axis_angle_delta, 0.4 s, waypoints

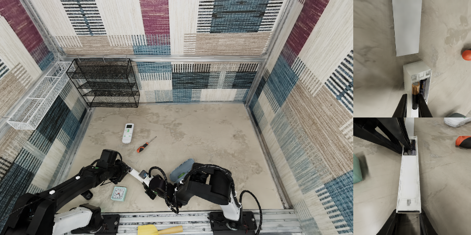R 180 100 13, 48 69 -54, 82 -57 1, 28. L 235 207 30, 38 -28 -88, 73 -50 48, 16. Camera -114 -61 890, 64 0 -77, -2 -100 -1

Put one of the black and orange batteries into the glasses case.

right position: 0.3 -0.1 0.0; rotation: 0.08 -0.04 -1.00 0.9; gripper: 1.0
left position: 0.2 0.0 0.2; rotation: 0.60 0.80 0.00 8.3; gripper: 1.5
